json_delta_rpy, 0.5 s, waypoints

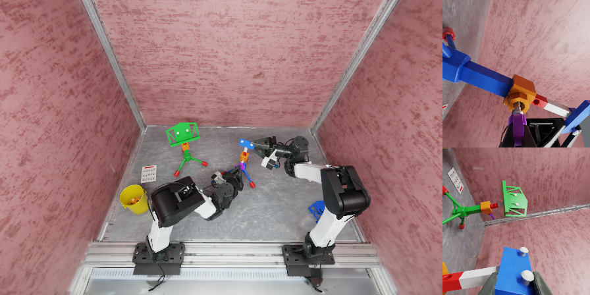R 381 -79 265, 17 98 5, 16 -8 98, 33. L 328 -26 162, 92 -40 0, 18 41 89, 7. Camera -120 75 863, 63 -2 -78, 0 -100 3

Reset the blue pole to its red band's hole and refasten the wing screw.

{"right": {"position": {"x": 0.4, "y": -0.2, "z": 0.6}, "rotation": {"roll": 0.0, "pitch": 0.2, "yaw": -0.3}, "grip": 0.49}, "left": {"position": {"x": -0.3, "y": 0.0, "z": 0.6}, "rotation": {"roll": -0.2, "pitch": -0.1, "yaw": 0.0}, "grip": 0.00}}
